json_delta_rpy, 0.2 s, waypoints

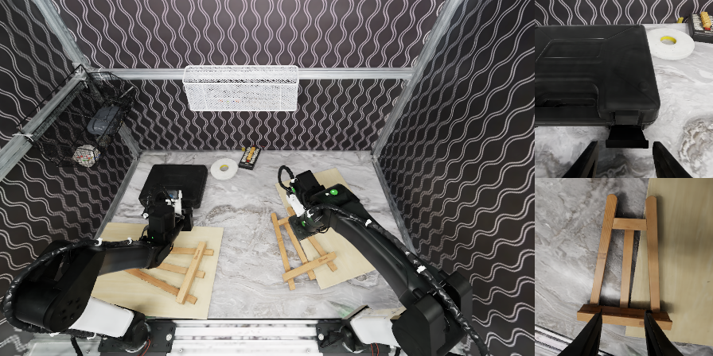R 260 -167 160, 23 11 -97, 43 -90 0, 39. L 384 246 65, 87 -1 -49, -1 -100 -1, 51. Camera -56 -62 800, 63 0 -78, 0 -100 0

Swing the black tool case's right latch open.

{"right": {"position": {"x": -0.2, "y": -0.1, "z": 0.1}, "grip": 0.43}, "left": {"position": {"x": 0.9, "y": -0.3, "z": 21.9}, "rotation": {"roll": -0.1, "pitch": 4.6, "yaw": -0.4}, "grip": 0.55}}
